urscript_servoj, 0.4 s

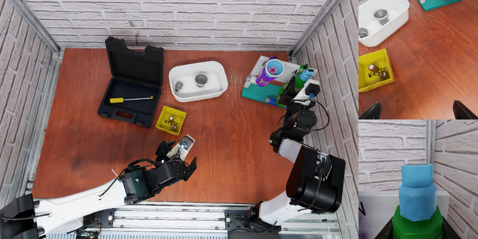R joints -19 105 42 70 -4 1, 472 -461 215, 96 -27 10, -27 -96 0, 44. L joints -66 86 56 -14 -24 -19, 222 -46 160, 62 -45 -64, -60 -80 -3, 86. Camera 67 -30 911, 34 0 -94, 2 -100 1
servoj([-0.3389, 1.8348, 0.7269, 1.2248, -0.0640, 0.0212]) # right
rq_move(129) # right
servoj([-1.1563, 1.4960, 0.9742, -0.2407, -0.4174, -0.3273]) # left
rq_move(8) # left

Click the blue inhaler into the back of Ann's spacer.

servoj([-0.3397, 1.8301, 0.7274, 1.2125, -0.0713, 0.0265]) # right
rq_move(76) # right
servoj([-0.9928, 1.4587, 0.9595, -0.2314, -0.3161, -0.2404]) # left
rq_move(6) # left
